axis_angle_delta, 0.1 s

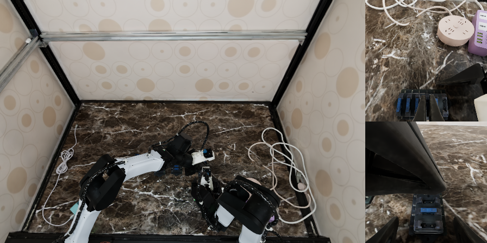R 281 -172 26, 89 -1 -45, -1 -100 1, 75. L 314 -175 74, 0 -78 -62, -100 0 0, 4. Camera -100 -74 929, 62 -1 -79, -2 -100 -1

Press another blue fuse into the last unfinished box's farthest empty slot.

right position: -0.3 -0.2 -0.3; rotation: -0.50 0.70 0.51 1.0; gripper: 7.6
left position: 0.1 0.0 0.1; rotation: 0.00 -1.00 0.09 0.5; gripper: 0.0
